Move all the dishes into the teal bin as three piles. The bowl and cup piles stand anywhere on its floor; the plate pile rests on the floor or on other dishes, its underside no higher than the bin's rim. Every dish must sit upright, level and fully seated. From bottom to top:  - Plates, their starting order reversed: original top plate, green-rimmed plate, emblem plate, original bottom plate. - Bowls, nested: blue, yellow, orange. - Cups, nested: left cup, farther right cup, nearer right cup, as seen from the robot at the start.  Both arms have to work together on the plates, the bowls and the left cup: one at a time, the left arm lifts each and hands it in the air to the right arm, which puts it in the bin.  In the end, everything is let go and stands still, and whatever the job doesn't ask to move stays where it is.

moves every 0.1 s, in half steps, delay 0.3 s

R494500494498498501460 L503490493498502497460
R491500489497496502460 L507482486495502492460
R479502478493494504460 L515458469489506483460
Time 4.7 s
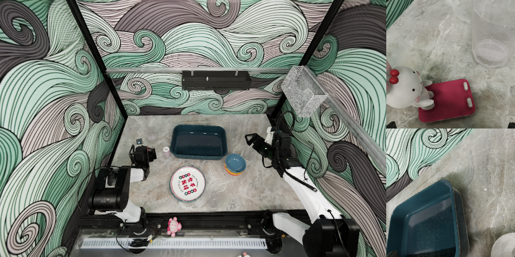C550 R575668371475551583575564483094 L421706379472552581595506529093

R469498468490490507471 L520434458486508475469
R468494469492490505481 L518442465487506477479
R457492459489488509495 L518454455480508473494
R447492451486484512500 L526474440468510469500
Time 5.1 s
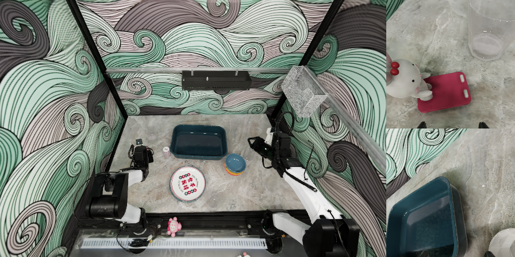C550 R575669369475553581575563482039 L423703376477556580596502527037

R452488455489484512500 L524482441469510470500
R444486448485482514500 L529478435469512468500
R438484442483480514500 L534488428467514464500
R445482452487482513500 L527498439471510471500
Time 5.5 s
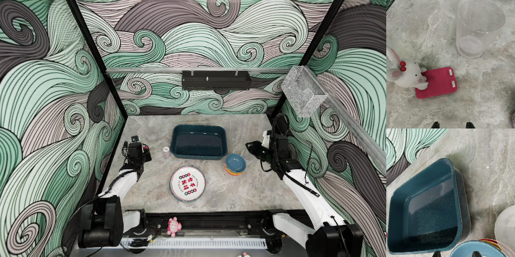C550 R569671364469558575575563482027 L426693371487563577597492523024

R444478448485482514500 L532502436472512468500
R441482443482482516500 L536506431471514464500
R449480452485484514500 L526504445479510471500
R446480447484484515500 L532500443479512468500
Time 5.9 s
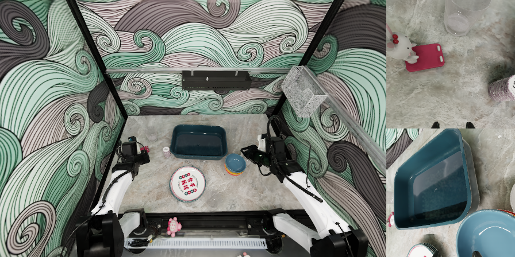C550 R562672356461563567574565482027 L429690363501573569596480520024

R443480442482482516500 L537500440477514465500
R449478452485484514500 L530496451481512472500
R446478447484484515500 L533496445482514469500
R441480443482482516500 L539496439480518465500
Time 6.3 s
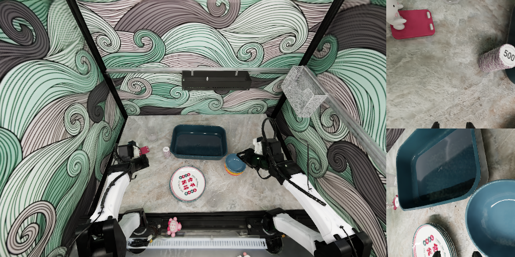C550 R555672349454567558572566481027 L433692354515579559593468519024

R448480450487484516500 L531494449484516472500
R448480446484484515500 L535496444482518469500
R443480442480484518500 L541496438479520464500
R450478449484486515500 L533496448483516470500
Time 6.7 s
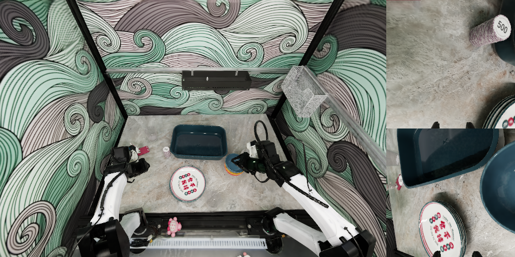C550 R548673342447569549571568481027 L436693347527582551588458520024

R451478451484486515500 L536496445482518469500
R456478455485488514500 L539496446482518469500
R453478454485486514500 L536498445481516467500
R466478467490490514500 L530494459486512475500
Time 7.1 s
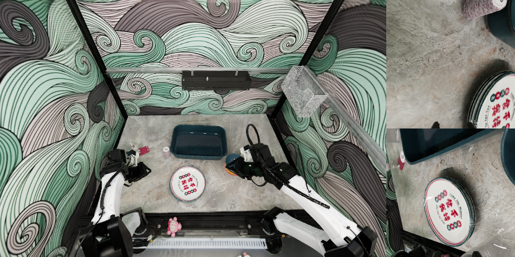C550 R539673334440571538569569481027 L440694339543581541582447520024

R473478473490492511500 L529494460489512476500
R475478476490492511500 L527494461489512476500
R472480475492492510500 L527496461486510475500
R473480477492492510500 L527498461487510477500
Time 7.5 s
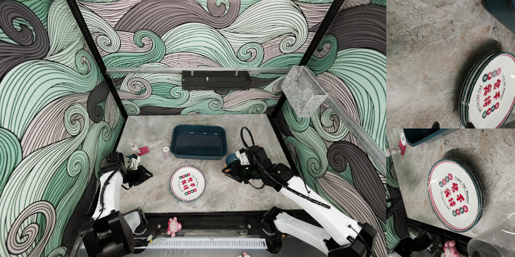C550 R534673329436571530568571480027 L443695334553578532577439521024

R477480479494492509500 L526496464489508479500
R480480484494494509500 L522496469490506480500
R480480484497494509500 L523498466488506482500
R477480484497494509500 L523500466487506480500
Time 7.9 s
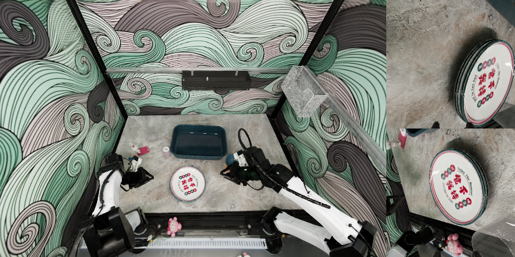C550 R532673326434570527567571479027 L445695331559576528574436520024

R477480484497492509500 L525500465487506480500
R482480490497494509500 L522500469488506482500
R486480493498496508500 L520498472490504485500
R487480494500496507500 L517498479491502487500
